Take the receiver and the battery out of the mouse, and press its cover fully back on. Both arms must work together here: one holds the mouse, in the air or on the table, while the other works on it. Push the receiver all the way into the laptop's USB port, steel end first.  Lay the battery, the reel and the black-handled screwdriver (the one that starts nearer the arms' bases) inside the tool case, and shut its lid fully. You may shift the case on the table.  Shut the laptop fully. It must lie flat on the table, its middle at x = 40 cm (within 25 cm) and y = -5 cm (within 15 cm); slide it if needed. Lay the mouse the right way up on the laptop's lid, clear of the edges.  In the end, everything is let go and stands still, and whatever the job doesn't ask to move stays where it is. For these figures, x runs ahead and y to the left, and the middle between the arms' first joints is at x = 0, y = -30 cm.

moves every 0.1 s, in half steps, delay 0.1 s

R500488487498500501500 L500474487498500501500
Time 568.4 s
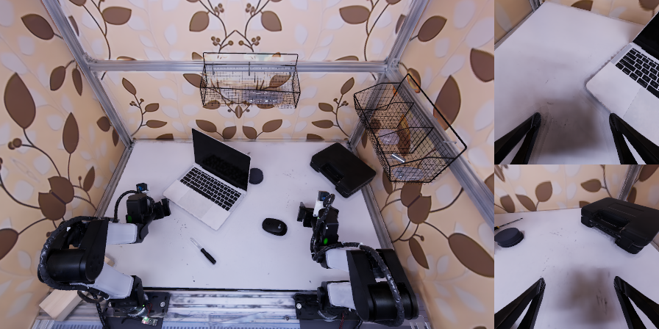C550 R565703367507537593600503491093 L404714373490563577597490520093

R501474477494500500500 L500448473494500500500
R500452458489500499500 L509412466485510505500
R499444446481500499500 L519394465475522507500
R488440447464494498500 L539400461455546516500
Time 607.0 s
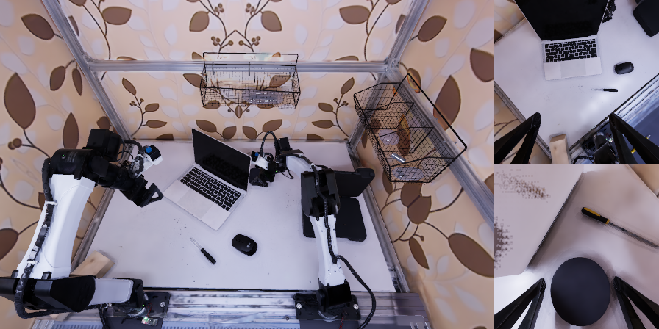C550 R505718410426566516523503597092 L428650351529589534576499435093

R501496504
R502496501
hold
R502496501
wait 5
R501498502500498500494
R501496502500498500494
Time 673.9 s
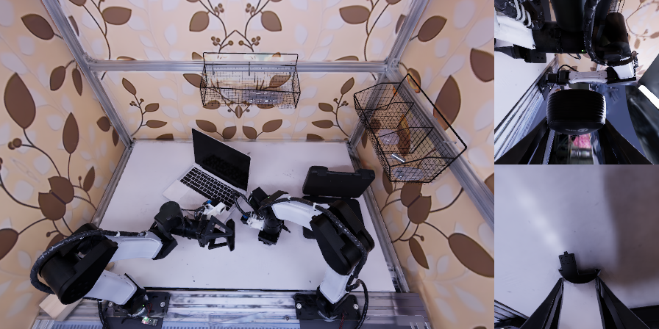C550 R520722337499600498541502591040 L489675320597502477503400503057

R500500500500500500504
hold
hold
R499502498499498498504
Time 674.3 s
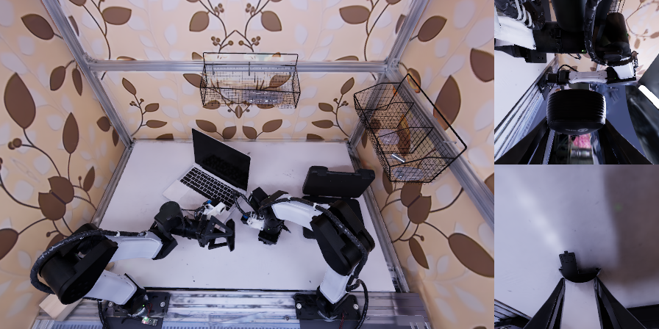C550 R520722337499600498541502591037 L489675320597502477503400503057

hold
R499502498499500498516
R500502500500500500518
R500502500500500500512
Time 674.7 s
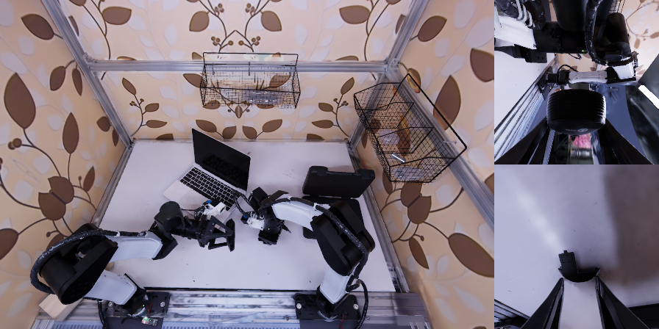C550 R520722338499600499541501591051 L489675320597502477503400503057

R503502495
R505502494
R505502494
R503500497
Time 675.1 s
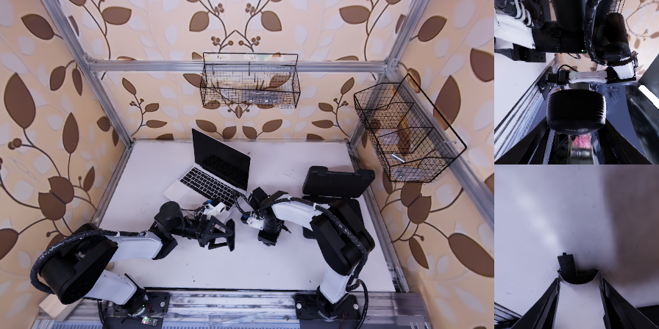C550 R520722338499600499541501591052 L489675320597502477503400503057

hold
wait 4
R501474496
R501446496498498499500
R474432539512492532470
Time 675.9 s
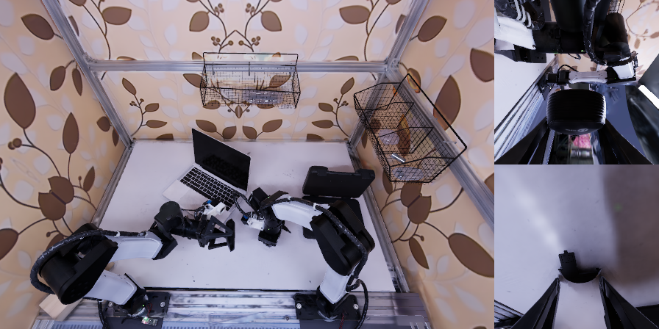C550 R521721336501600496541503591052 L489675320597502477503400503057

R445422587530486564470
R441418630556474592483
R438414656577462604500
R432408637594444599500
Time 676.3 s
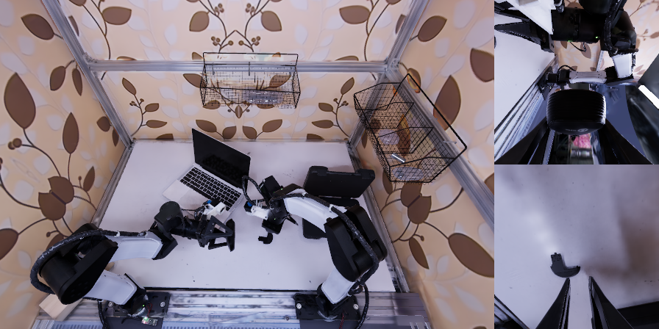C550 R518713350469595511539501592022 L489675320597502477503400503057

R420392618608430589500
R405376574619418577500
R400362544627414569500
R413354509633414561500
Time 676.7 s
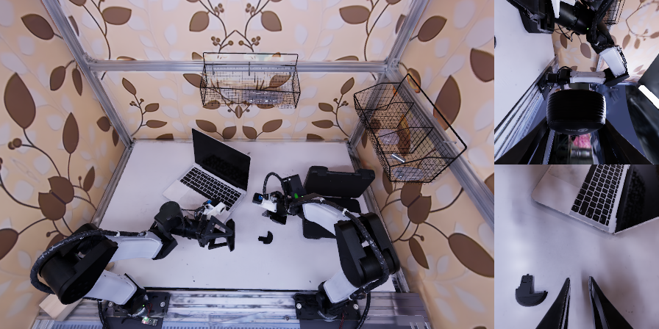C550 R510706360432567530516473595022 L489675320597502477503400503057

R425348487635418554500
R442348461640420548500
R458348442643424545500
R473358416644428541500
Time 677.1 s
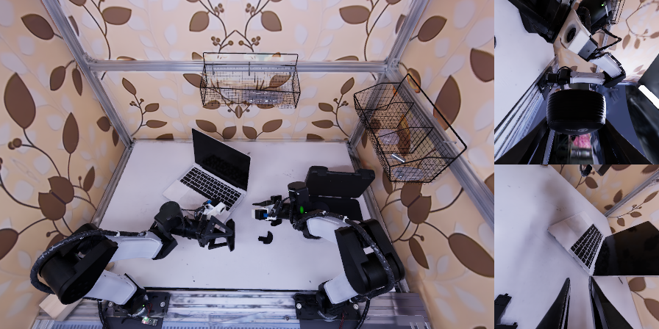C550 R502693354409533527496429570022 L489675320597502477503400503057

R484368396646430536500
R497386386641438531500
R506406381633446527500
R493432412599464518500
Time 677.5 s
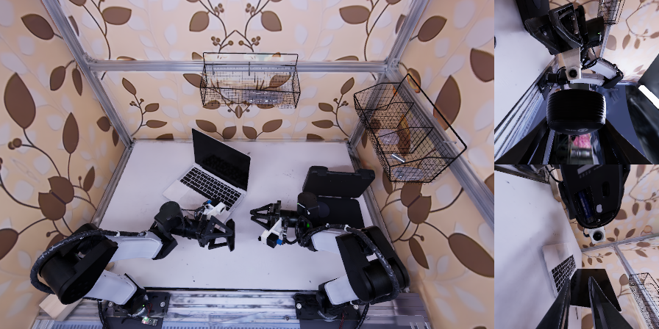C550 R502683338401508510495402521022 L489675320597502477503400503057

R475450443570478512500
R466458468547486509500
R468470476531488507500
R480476489523494506500
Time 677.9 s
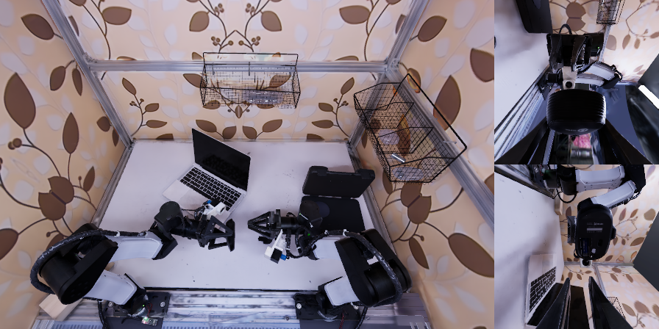C550 R498679329400502498498400498022 L489675320597502477503400503057

R489478499518498505500
R495478504516502506500
R495478506516502506500
R495478506514502506500
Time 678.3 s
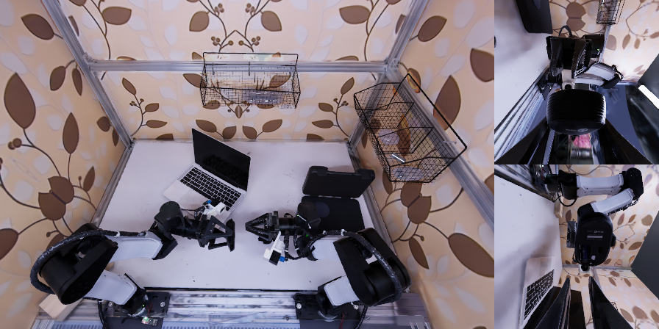C550 R497679329400502497498400496022 L489675320597502477503400503057

R495480504514502504500
R497482503512500505500
R497484503509500503500
R499486504507500502500
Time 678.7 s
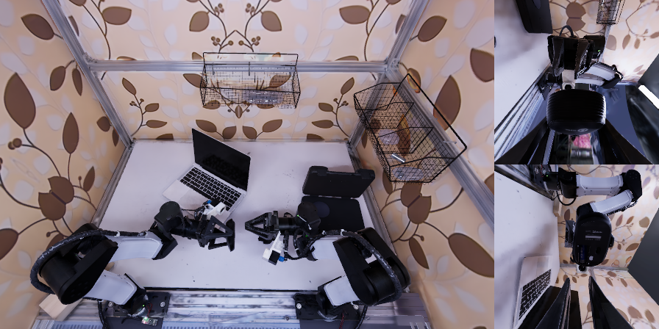C550 R497678329400501498499400491022 L489675320597502477503400503057

R499492502
hold
hold
hold
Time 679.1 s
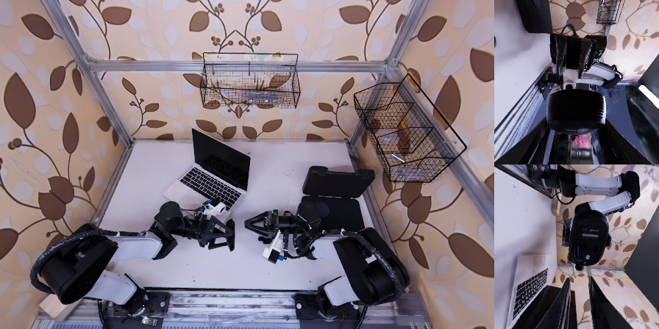C550 R497677329400500498500401489022 L489675320597502477503400503057

hold
hold
hold
hold
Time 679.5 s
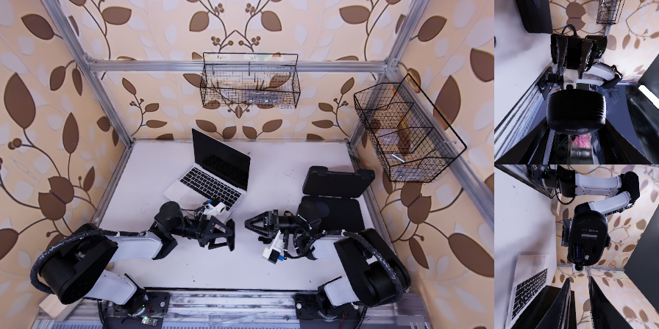C550 R497677329400500498500401489022 L489675320597502477503400503057

hold
hold
hold
R487500500
R479500500501500502500
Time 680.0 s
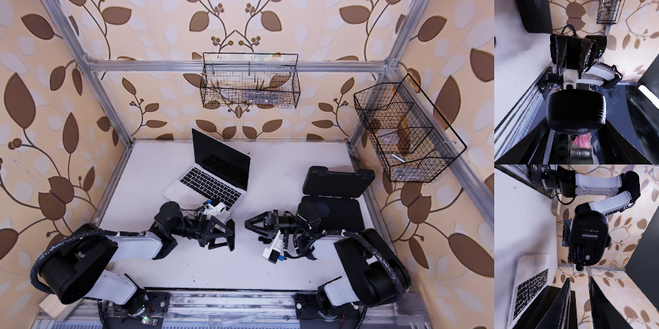C550 R496677329400501498500401490022 L489675320597502477503400503057

R475500501
R479504506
R486502508
R486502508
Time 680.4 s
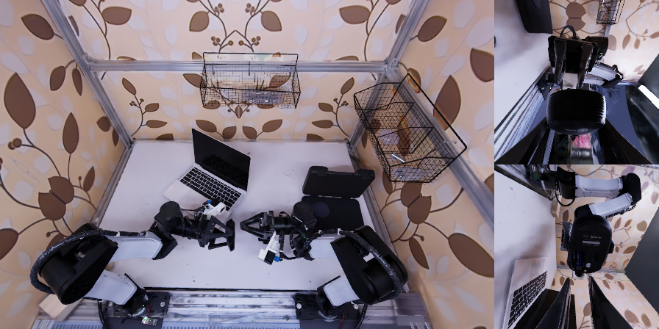C550 R493677328400500496500401489022 L489675320597502477503400503057

R485500506
R483502505
R483502505
R490504507
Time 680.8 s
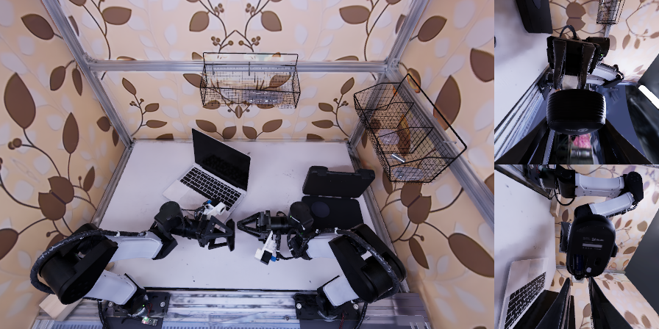C550 R490677328400500497500401489022 L489675320597502477503400503057

R493502506
R498502507
R499502504
R499502504
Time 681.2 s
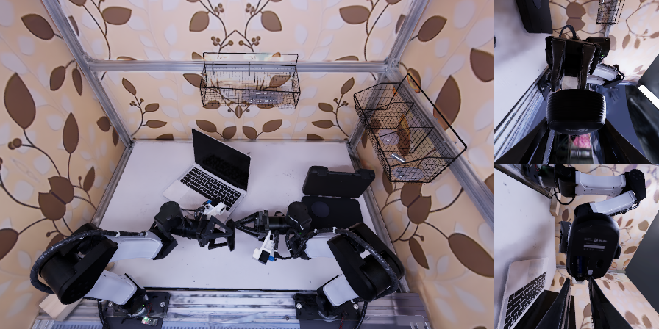C550 R489677329400500497500401489022 L489675320597502477503400503057

R499502502
hold
hold
hold
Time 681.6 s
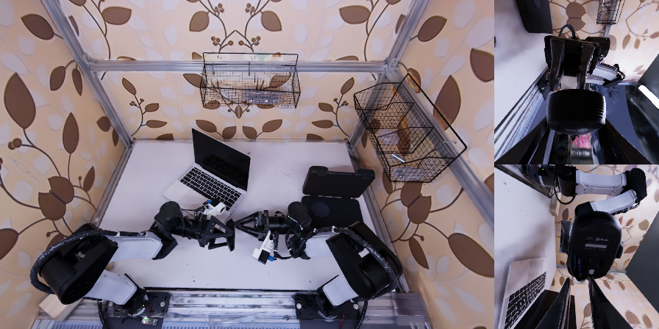C550 R489677329400500498500401489022 L489675320597502477503400503057

hold
hold
R496500501499500502500
R490500501
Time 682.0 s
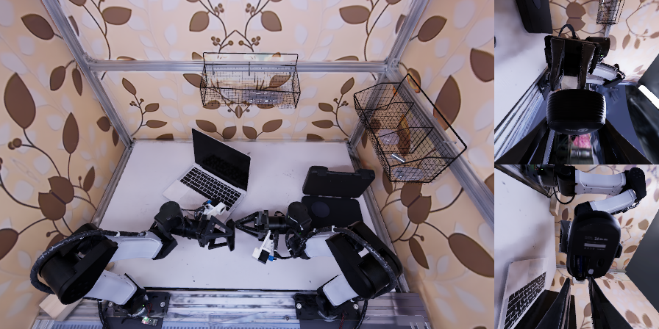C550 R489677329400500498501401490022 L489675320597502477503400503057

R485500500
R485494500
R492494502
R496498501
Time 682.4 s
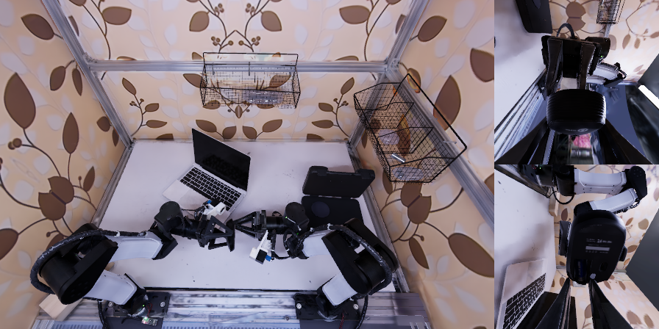C550 R487677329400499498501400490022 L489674320597502477502400503057

hold
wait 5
R498498499502498501492
R498498499502498501492
R499502498500498500488
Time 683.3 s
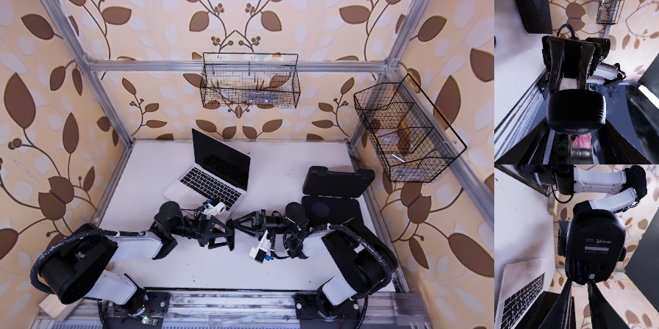C550 R487676330400498498502401489015 L489674321597502477502400503057

R499504496498498499490
R501504496499498498491
R501504496499498498495
R501502496499498498495
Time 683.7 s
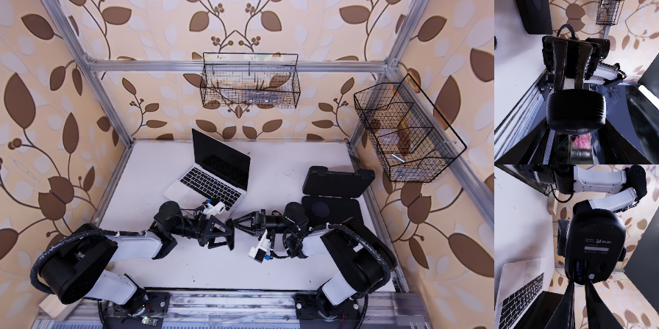C550 R487676330400498498502401489012 L489674321597502477502400503057

R501502496499498498495
R501502496
R501502496
hold
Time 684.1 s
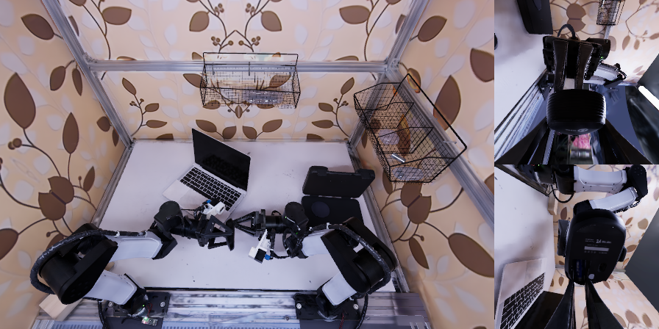C550 R487677330400499498501401489012 L489675321597502477503400503057

hold
hold
R506500498
R510500497
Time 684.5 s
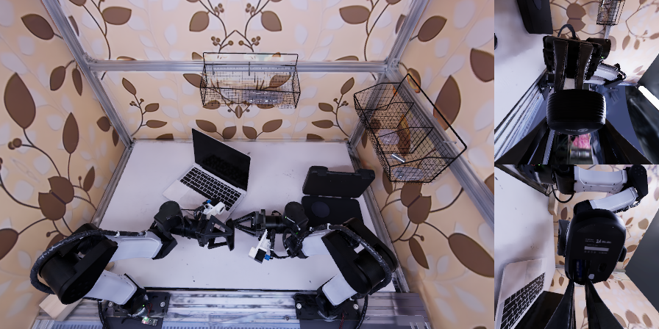C550 R487677330400499498501401489012 L489675321597502477503400503057

R516502499
R523502499
R536502496501494502490
R547502490501492502490
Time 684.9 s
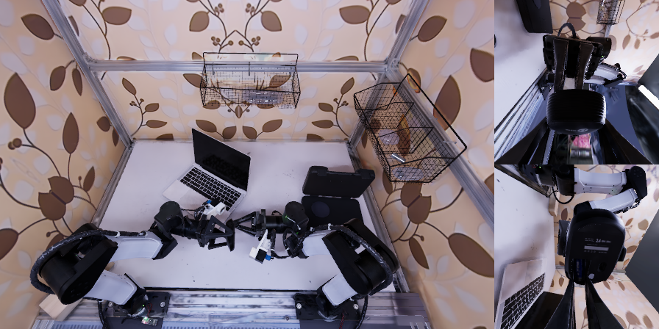C550 R488676329400499496501401489012 L490674320597502477503400503057

R564516512489506497490
R574528532475518493490 L497502503
R583532582459552487490
R592536621444578481490
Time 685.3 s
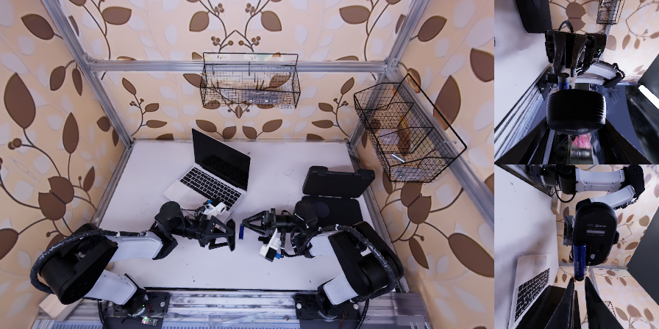C550 R498679334400502504498400496012 L490674320597502477502400503057

R616544630434600474490
R637556630428612469490
R663564606427616465490
R680574580428618461490
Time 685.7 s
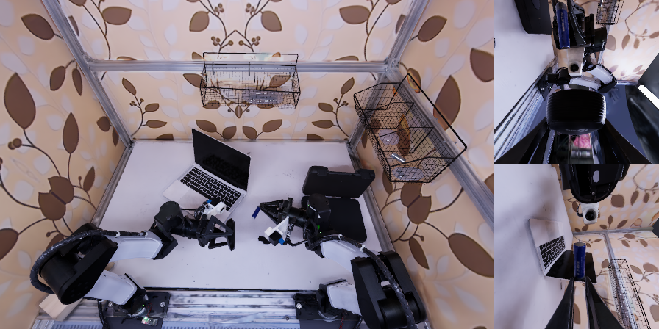C550 R515680353415520548491403524012 L489674320597502477502400502057

R692582558429616458490
R697584544431614458490
R702586528431610452490
R706582512430608448490
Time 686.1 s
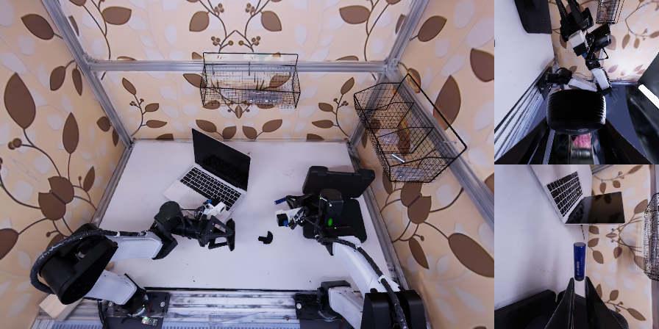C550 R541689362456553572493417556011 L489674320597502477502400502057

R709566486433604443490
R711552465436600438490
R686528472453580447490
R658510493470560457490
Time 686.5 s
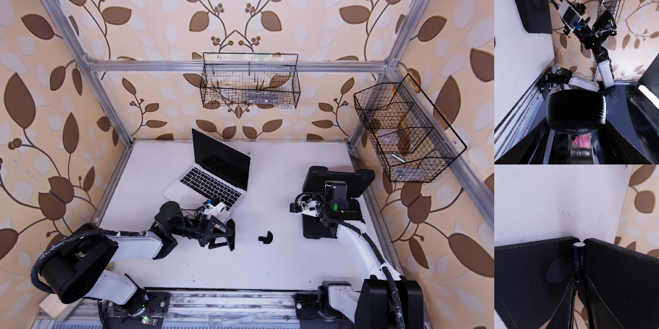C550 R568698361506580560503440580011 L489674320597502477502400503057

R628514516486538473490
R608520533497524482490
R590530542501514489490
R576528553506510492490
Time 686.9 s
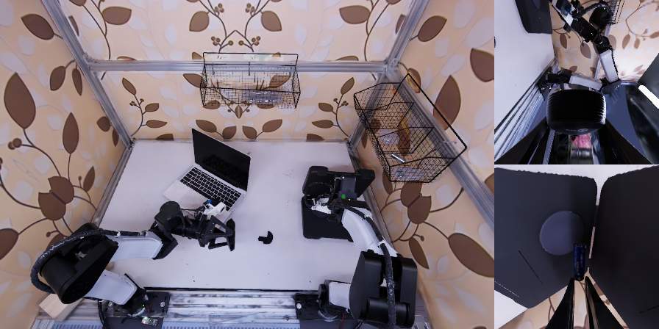C550 R584704362522585548511449585011 L489674320597502477502400503057

R557522558510508493490
R542520556513506494490
R530518545515504494490
R527518534513504494490
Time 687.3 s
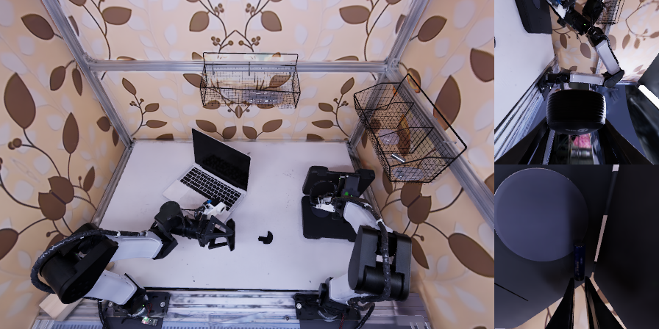C550 R590709367524584548512448585011 L489674320597502477502400503057

R522524517507504496490
R517530501501504498490
R516524497
R516516499
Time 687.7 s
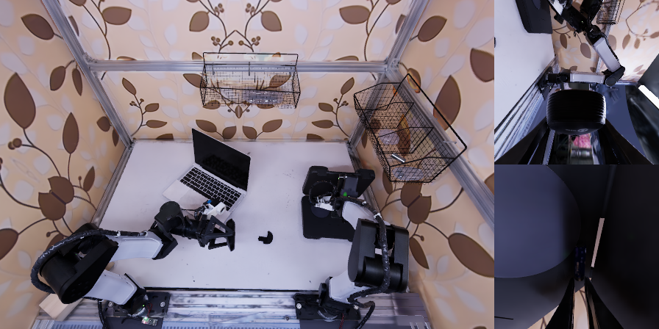C550 R590712369524584549511447584011 L489675320597502477502400503057

R517510501502506499490
R517510501502506499490
R517510501
R515508500
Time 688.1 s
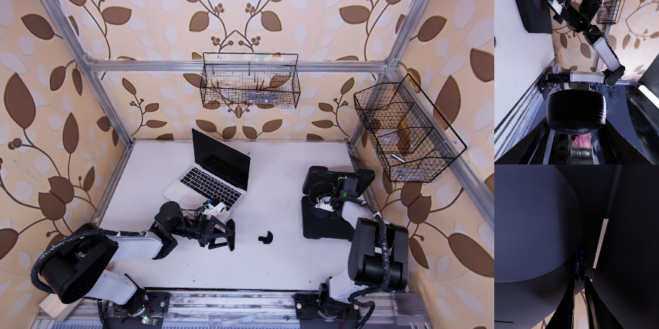C550 R591713369524584549511447584011 L489675320597502477502400503057

R510504499
R504500501
hold
hold
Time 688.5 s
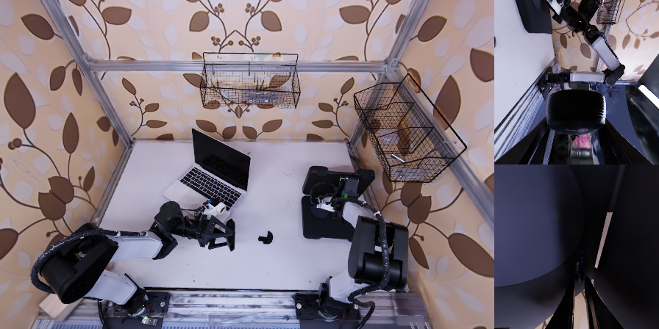C550 R592713369525583550512446584011 L489675320597502477502400503057

R501502498500500500514
R501502498500500500512
R499502498500500500510
hold
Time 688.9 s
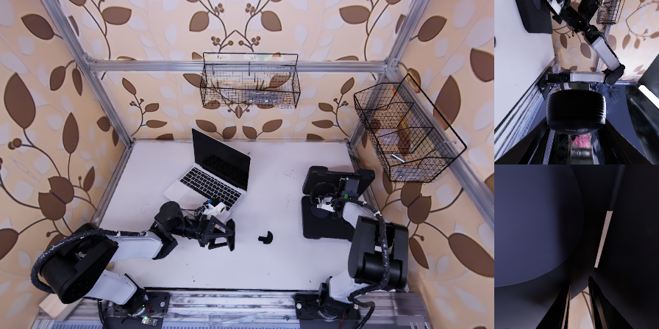C550 R592713369525583550512446583022 L489675320597502477502400503057

hold
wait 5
R499484498
R499468496498500501500
R492448473496502501500
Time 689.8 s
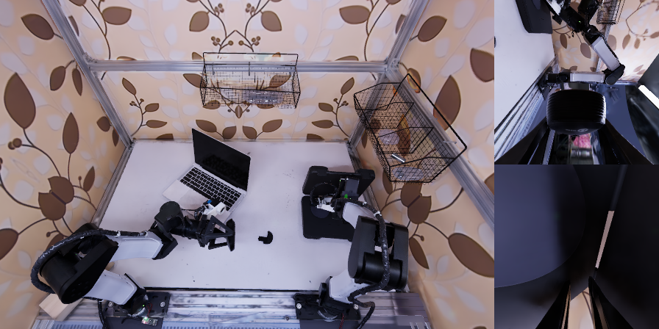C550 R592714368525584549512447584022 L489675320597502477502400503057

R485428456496504501500
R443408456506500507500
R403404460512494511500
R357414495530472531500
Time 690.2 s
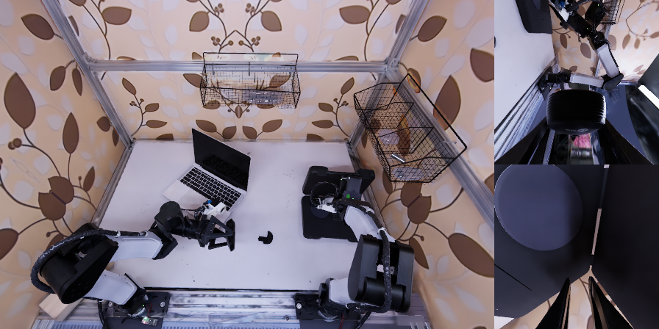C550 R585702363523582552510444582022 L489675320597502477502400503057

R339428519546454549500
R335442520551440560500
R326442518554428563500
R324416504560418561500
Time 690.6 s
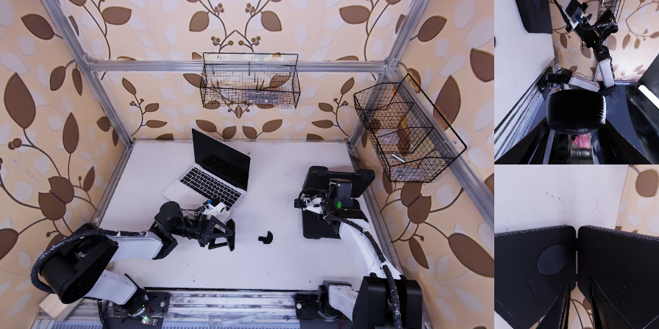C550 R562694364491571570505430572022 L489675320597502477502400503057

R324392492568414559500
R326374475572408554500
R328366463577404548500
R332374448576396544500
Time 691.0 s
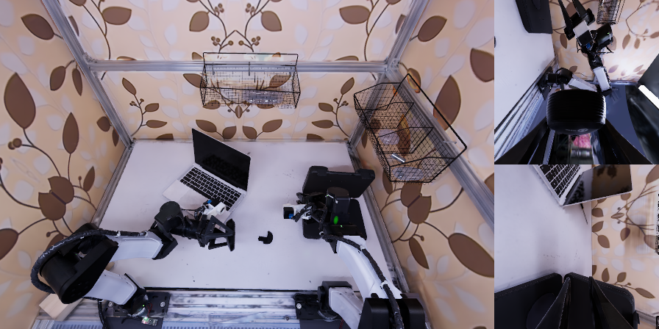C550 R537683361445541573500413549022 L489675320597502477502400503057

R336384434575392540500
R349408405571388535500
R364422378569386530500
R390448362563394523500
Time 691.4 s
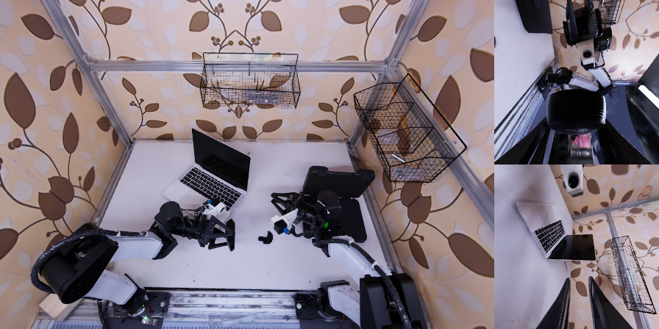C550 R514674350410510541499403523022 L489675320597502477502400503057

R412470359556402519500
R429484396537432512500
R438490433523458508500
R453480460516476506500
